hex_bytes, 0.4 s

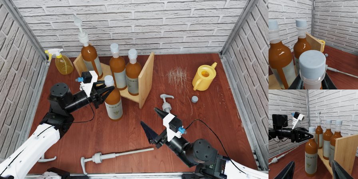R 39 573 232, -70 -13 70, 71 4 71, 64. L -117 590 376, 84 8 54, 55 -6 -84, 29. Camera 892, -3 86 52, 100 3 0

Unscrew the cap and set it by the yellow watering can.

8567148AF68A6337E848D6EBA9587C5827C07C1FFF
